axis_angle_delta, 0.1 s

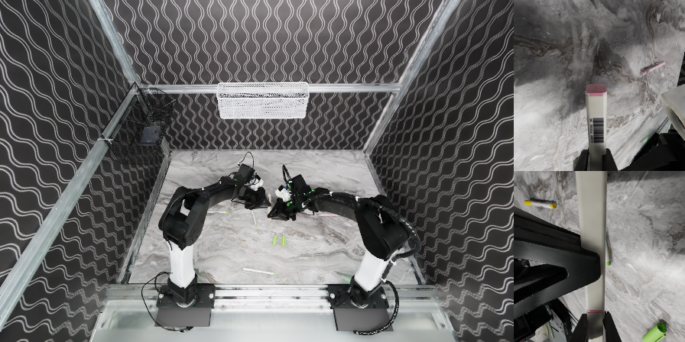R 284 -5 87, -1 72 -69, -1 -69 -72, 11. L 337 9 89, 2 -70 -71, -2 -71 70, 11. Camera -135 48 899, 63 1 -77, 0 -100 -1

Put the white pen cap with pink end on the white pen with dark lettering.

right position: -0.3 0.0 -0.1; rotation: -0.66 -0.32 0.68 1.1; gripper: 0.0
left position: 0.1 0.2 -0.1; rotation: 0.05 0.70 0.71 1.4; gripper: 0.0
